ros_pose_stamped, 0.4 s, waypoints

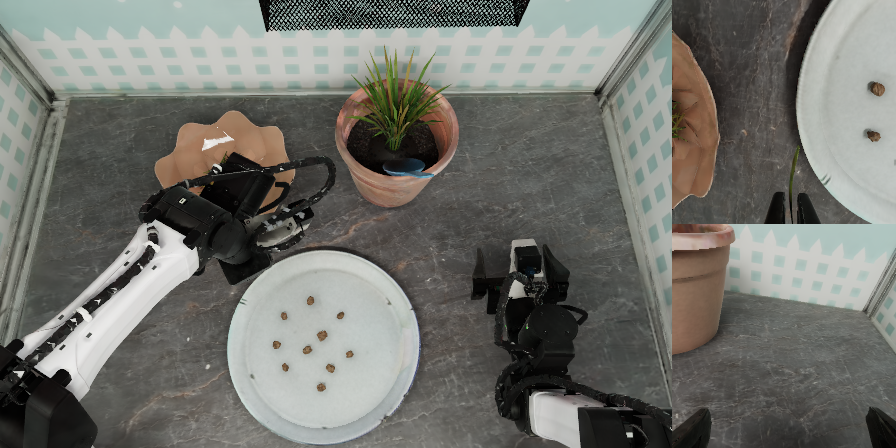R 360 -310 109, 98 -3 -22, 0 -98 17, 94. L 354 105 131, 21 -10 -97, -88 -46 -14, 5. Camera 58 -34 916, 40 1 -91, 0 -100 -1
right_pose: {position: {x: 0.3599, y: -0.3102, z: 0.1085}, orientation: {x: 0.778, y: 0.056, z: 0.622, w: 0.066}}
right_gripper: {position: 0.0944}
left_pose: {position: {x: 0.3540, y: 0.1047, z: 0.1311}, orientation: {x: -0.846, y: 0.520, z: -0.116, w: 0.013}}
left_gripper: {position: 0.0049}

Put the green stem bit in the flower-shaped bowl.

right_pose: {position: {x: 0.3599, y: -0.3102, z: 0.1087}, orientation: {x: 0.778, y: 0.056, z: 0.622, w: 0.066}}
left_pose: {position: {x: 0.4944, y: 0.1637, z: 0.1258}, orientation: {x: -0.876, y: 0.426, z: -0.222, w: 0.046}}
left_gripper: {position: 0.0000}
